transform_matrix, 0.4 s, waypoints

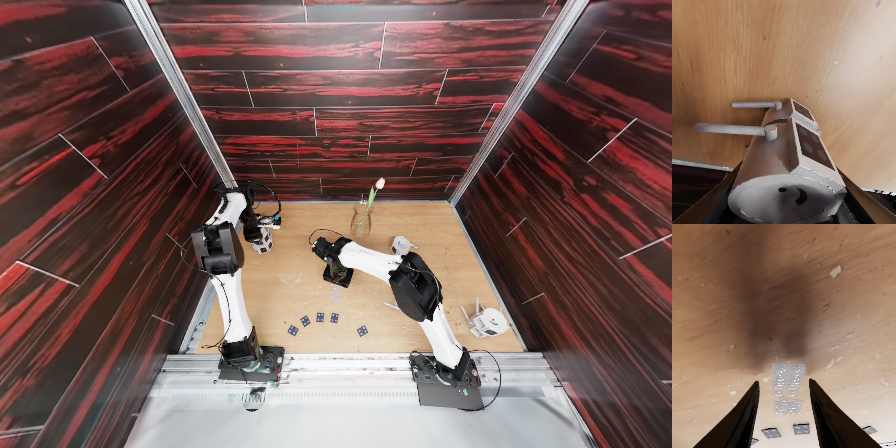R 265 40 25, 0 1 -100, -29 -96 -1, 51. L 435 396 78, 0 0 -100, -95 -31 0, 72. Camera -58 26 795, 63 4 -78, 5 -100 -1
right matrix: 0.957 -0.290 0.002 0.265 -0.290 -0.957 0.011 0.040 -0.001 -0.011 -1.000 0.025; gripper: 0.051
left matrix: 0.312 -0.950 0.004 0.435 -0.950 -0.312 0.003 0.396 -0.002 -0.005 -1.000 0.078; gripper: 0.072

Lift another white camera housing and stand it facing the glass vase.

right matrix: 0.958 -0.285 -0.005 0.262 -0.285 -0.958 -0.003 0.036 -0.004 0.004 -1.000 0.015
left matrix: 0.269 -0.963 -0.001 0.433 -0.963 -0.269 0.002 0.395 -0.002 0.001 -1.000 0.071; gripper: 0.094
